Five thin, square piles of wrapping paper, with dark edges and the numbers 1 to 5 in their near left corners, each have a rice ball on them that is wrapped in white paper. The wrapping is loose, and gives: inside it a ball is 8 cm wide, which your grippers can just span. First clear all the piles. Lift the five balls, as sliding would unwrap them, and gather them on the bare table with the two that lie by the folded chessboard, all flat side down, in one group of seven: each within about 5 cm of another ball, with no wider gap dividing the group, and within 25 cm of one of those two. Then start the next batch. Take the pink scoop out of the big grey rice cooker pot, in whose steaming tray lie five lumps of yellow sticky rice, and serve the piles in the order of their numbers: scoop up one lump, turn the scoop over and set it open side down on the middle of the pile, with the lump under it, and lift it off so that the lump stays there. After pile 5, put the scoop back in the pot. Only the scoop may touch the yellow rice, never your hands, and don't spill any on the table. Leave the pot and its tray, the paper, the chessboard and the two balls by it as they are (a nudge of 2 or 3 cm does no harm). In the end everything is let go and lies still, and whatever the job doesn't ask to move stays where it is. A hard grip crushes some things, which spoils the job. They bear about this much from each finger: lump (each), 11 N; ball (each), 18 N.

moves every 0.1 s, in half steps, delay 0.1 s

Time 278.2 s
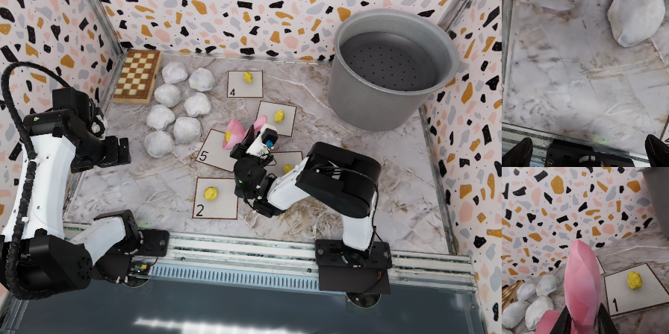C563 R503671370515500599589544486022 L408672342495597523598500520091

R506498495
R506498497
hold
hold
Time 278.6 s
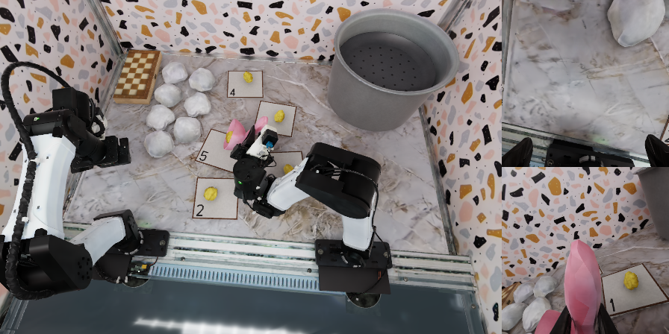C563 R503671369518500598589543484022 L408672342495597523598500520091

hold
hold
hold
R494506501499500494490
R490516501499500486490
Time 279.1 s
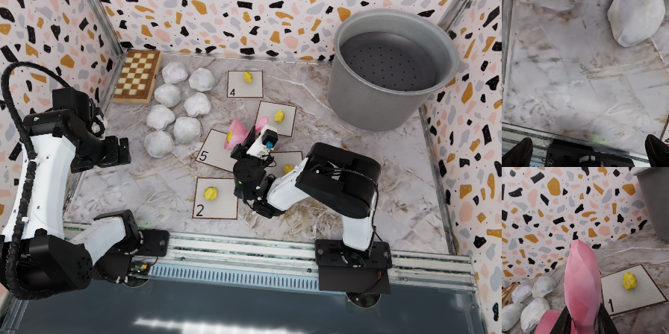C563 R504671369518500598589543484022 L408672342495597523598500520091

R484534502495498472490
R480550502490498461490
R478538504489498455490
R476520504489498453490
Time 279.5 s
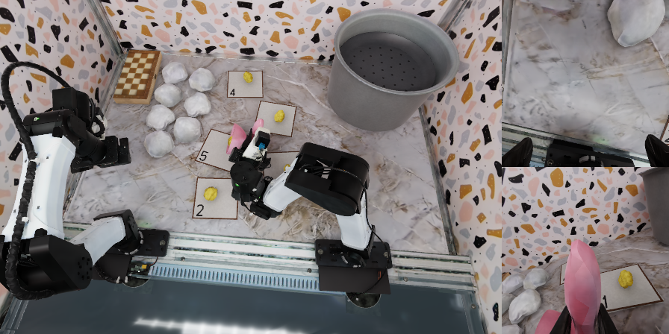C563 R501675369518500598594530483022 L408672342495597523598500520091

R472502505491498453490
R470496505491498451490
R466498505489498449490
R464500506489498449490
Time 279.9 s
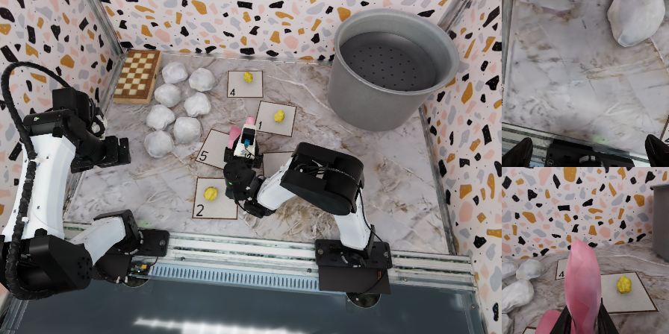C563 R497674370517500599598511484022 L408672342495597523598500520091

R460504506488498447490
R458508506488498445490
R455512509488500445490
R455512509488500445490
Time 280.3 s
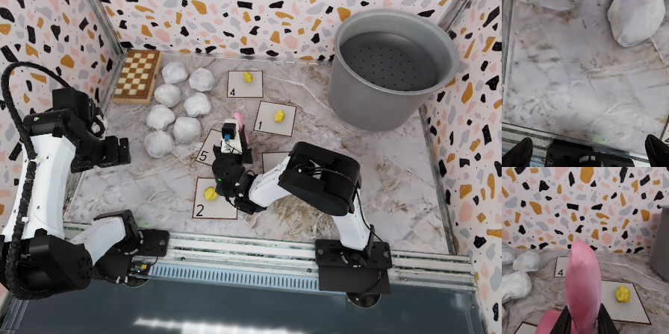C563 R490671371515500599598490485022 L408672342495597523598500520091

R452514507488500447490
R454516507488498447490
R452520507488498447490
R452522507488498447490
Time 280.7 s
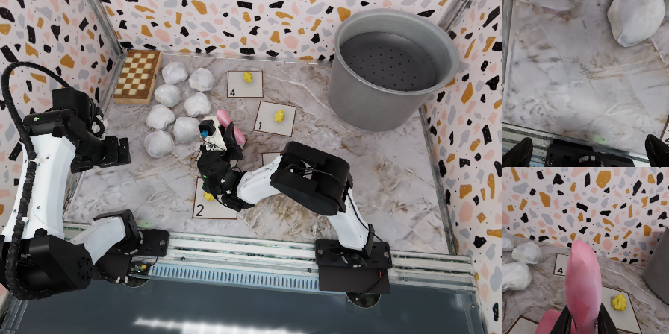C563 R482670373515500599594469486022 L408672342495597523598500520091

R452526507488498447490
R452528505488498447490
R454532505488500447490
R454536505490500447490
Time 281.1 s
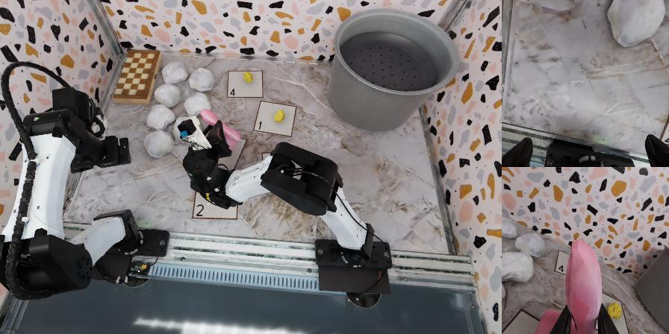C563 R474671374514501599585449489022 L408672342495597523598500520091

R456538505490500447490
R458540504490498447490
R458540504489498449490
R458540504489498451490
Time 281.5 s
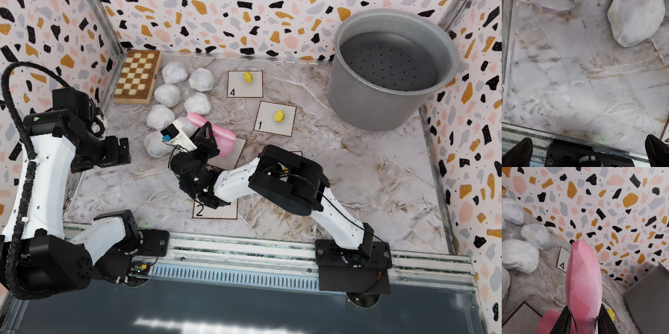C563 R466675375513501599572431492022 L408672342495597523598500520091

R458544502491500451490
R460550502491500449490
R464554502491498449490
R468554499489498449490
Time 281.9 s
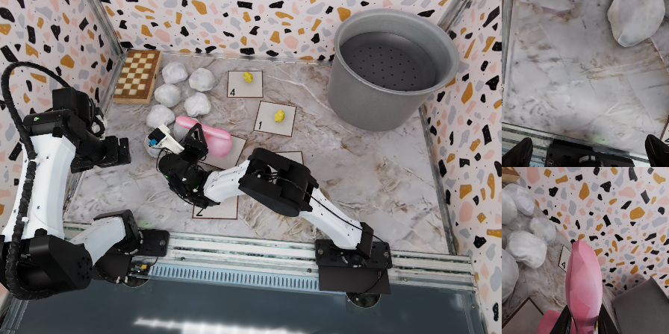C563 R459678375513502599556417495022 L408672342495597523598500520091

R472554501491498449490
R474556503491498451490
R478560504491498451490
R481560506491498455490
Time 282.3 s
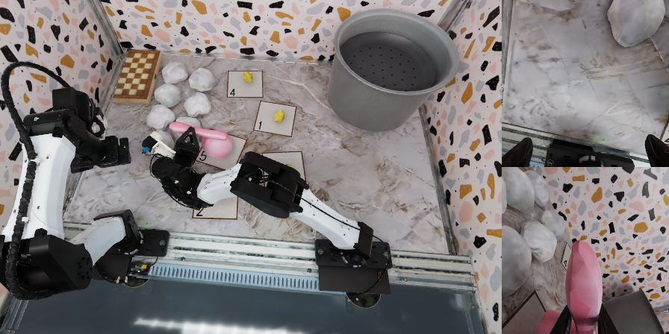C563 R455684376512503599537407499022 L408672342495597523598500520091

R484556504492498463490
R486550503495500470490
R490548503496500478490
R494546503496500484490
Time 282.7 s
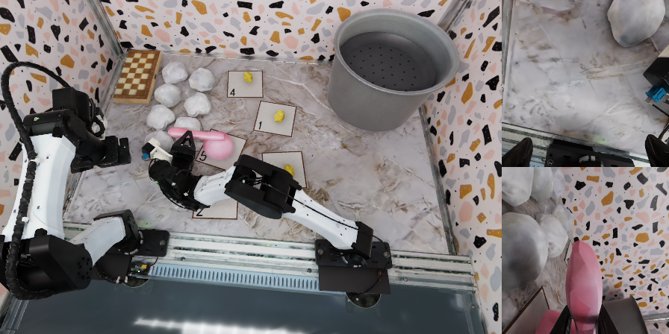C563 R452690377512504599521402501022 L408672342495597523598500520091

R498538500497500490490
R500528500497500494490
R500520500
R500518500
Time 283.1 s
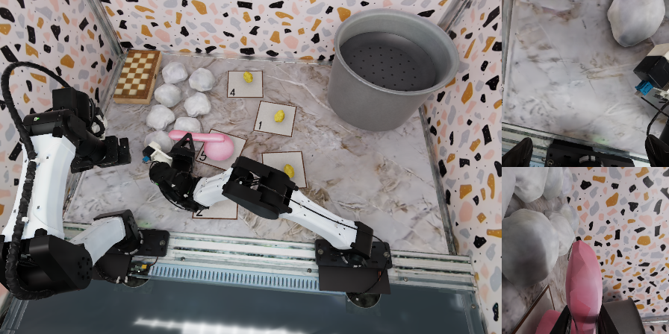C563 R452693377512504599517402502022 L408672342495597523598500520091

R502500500498500500490
R502480500
R508446497501500512490
R514412497502500524490
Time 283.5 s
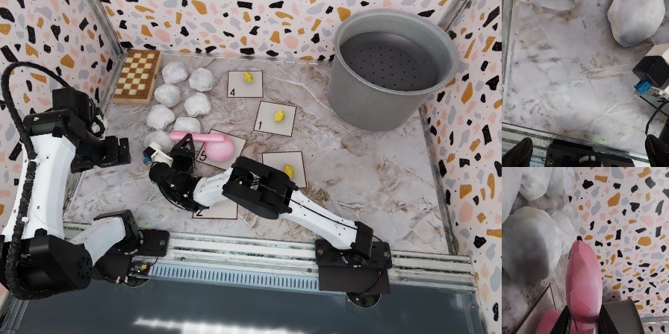C563 R452694377512505599516401503022 L408672342495597523598500520091

R518378498505502534490
R518358498508502537490
R514396499507500527490
R514446499504500516490
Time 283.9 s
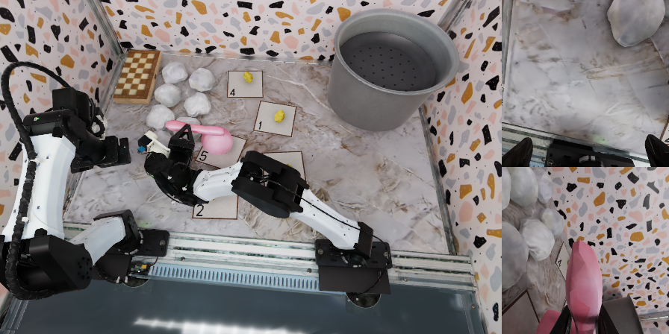C563 R453678376512504599529404500022 L408672342495597523598500520091

R512490501
R510504501
R508500501
R508498501
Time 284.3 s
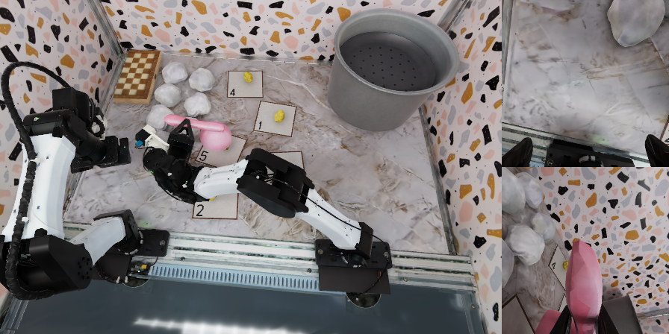C563 R454675376512503599532405500022 L408672342495597523598500520091

R508496501
R504490502
R502486502
R500484502
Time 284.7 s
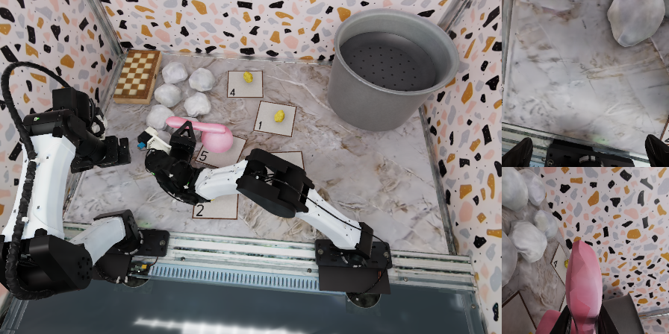C563 R454676376512504599531405500022 L408672342495597523598500520091

R500486502
R500490500
hold
hold
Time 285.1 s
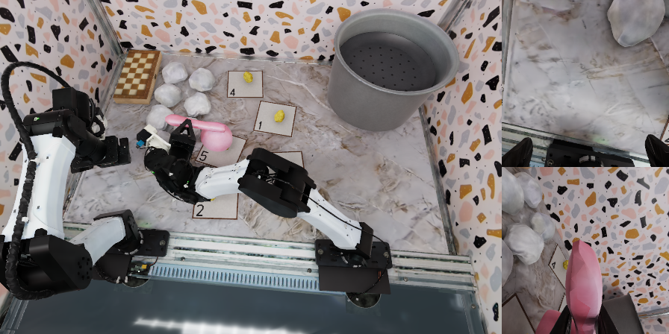C563 R454674376512504599533406499022 L408672342495597523598500520091

R498504500
R498504500
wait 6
R511500505499504506490
R521498512500506516490
R538488518500510524490
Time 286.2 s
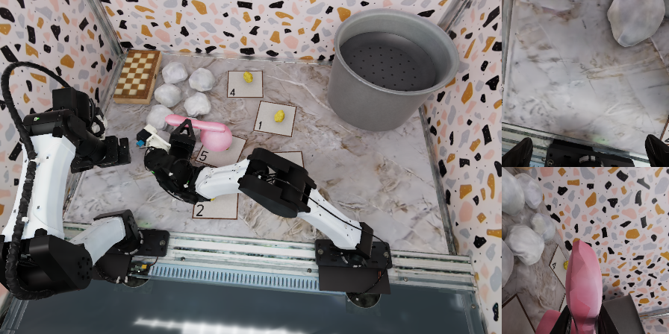C563 R454674376511504599534406500022 L408672342495597523598500520091

R555476528501514532490
R572462537502518540490
R581456542503520546490
R585460542505520546490
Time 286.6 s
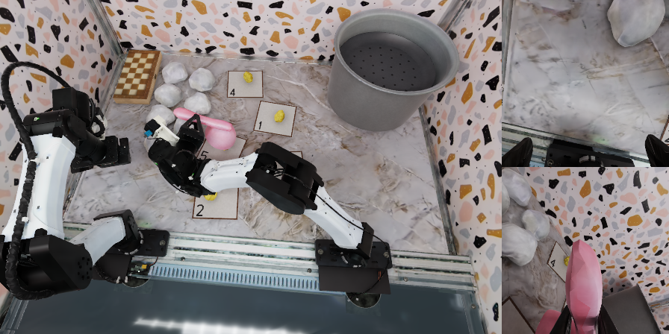C563 R462671380517506598548412497022 L408672342495597523598500520091

R584466538505518546490
R565480527501514534490
R565482525501514534490
R569480527502514536490
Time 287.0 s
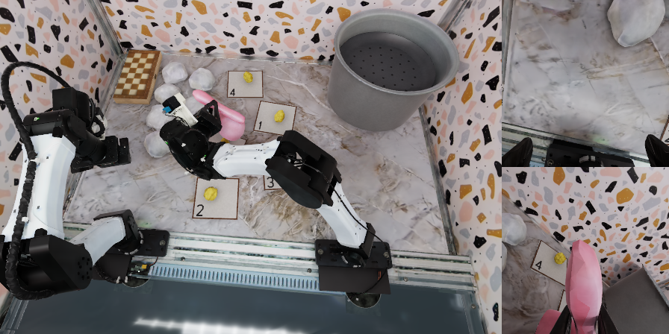C563 R474665386524508597565425490022 L408672342495597523598500520091

R563482524501512530490
R571476527503514532490
R575476528504516536490
R565484521503514530490
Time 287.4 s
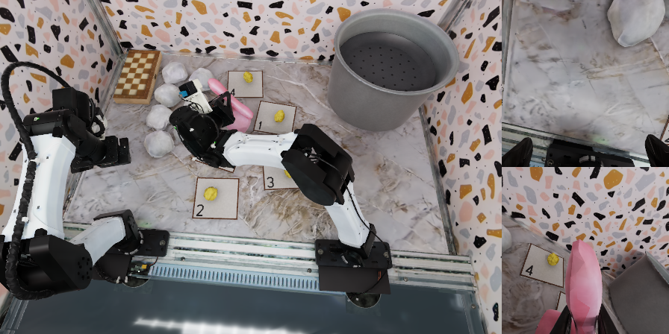C563 R483661390529511595576437484022 L408672342495597523598500520091

R569480523501514532490
R575480522501516534490
R564484520501514530490
R573482521501516532490
